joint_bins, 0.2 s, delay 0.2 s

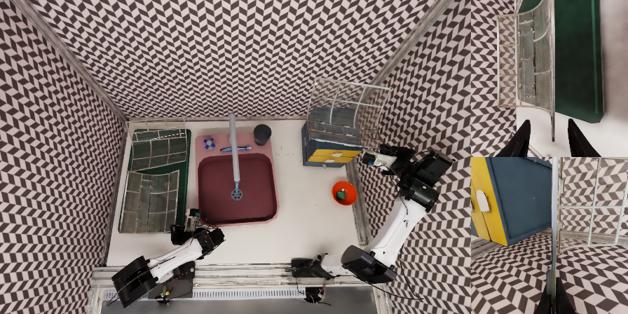R joints -37 95 107 -52 -34 -106, 405 -490 360, 84 6 -54, 54 -12 83, 1. L joints -59 79 38 -74 -49 -57, 168 275 99, 49 64 -59, -2 -67 -74, 38. Camera 89 27 1150, 35 0 -94, -1 -100 0

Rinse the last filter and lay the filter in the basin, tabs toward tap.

133 112 107 130 136 132 0 117 130 139 123 131 133 141
